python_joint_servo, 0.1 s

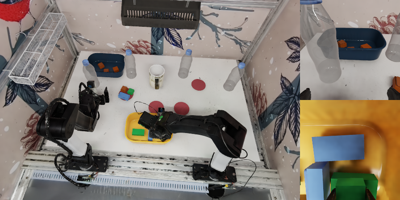R joints 66 97 59 -45 14 64, 169 -38 49, 27 0 -96, 1 -100 0, 31. L joints -1 89 13 65 -6 0, 372 315 116, 97 9 -22, 9 -100 -2, 91. Camera -192 -7 946, 53 3 -85, 7 -100 1
right.servo_j([1.151, 1.693, 1.033, -0.779, 0.247, 1.116])
right.gripper.move(0.031)
left.servo_j([-0.021, 1.560, 0.228, 1.133, -0.107, 0.007])
left.gripper.move(0.091)

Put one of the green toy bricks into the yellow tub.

right.gripper.move(0.048)
left.servo_j([-0.027, 1.532, 0.242, 1.035, -0.097, 0.006])
